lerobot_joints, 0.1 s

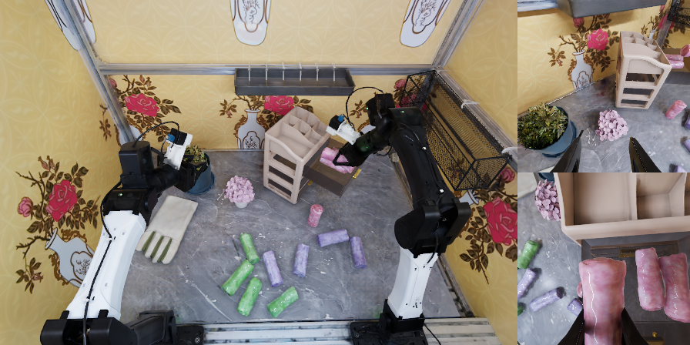R joints 4 115 130 -83 -26 -39, 429 -201 283, 29 45 -84, 76 -65 -8, 26. L joints 1 69 68 -24 33 14, 367 216 345, 77 -54 -35, -57 -82 0, 45. Camera -140 63 885, 65 -2 -76, -2 -100 1
{"right_j1.pos": 4.3, "right_j2.pos": 115.4, "right_j3.pos": 130.1, "right_j4.pos": -83.5, "right_j5.pos": -25.7, "right_j6.pos": -39.1, "right_grip.pos": 29, "left_j1.pos": 0.7, "left_j2.pos": 69.5, "left_j3.pos": 67.7, "left_j4.pos": -23.6, "left_j5.pos": 32.8, "left_j6.pos": 14.1, "left_grip.pos": 49}

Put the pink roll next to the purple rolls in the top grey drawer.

{"right_j1.pos": 2.7, "right_j2.pos": 116.6, "right_j3.pos": 127.3, "right_j4.pos": -75.2, "right_j5.pos": -28.7, "right_j6.pos": -43.9, "right_grip.pos": 0, "left_j1.pos": 0.7, "left_j2.pos": 69.5, "left_j3.pos": 67.7, "left_j4.pos": -23.6, "left_j5.pos": 32.8, "left_j6.pos": 14.1, "left_grip.pos": 49}
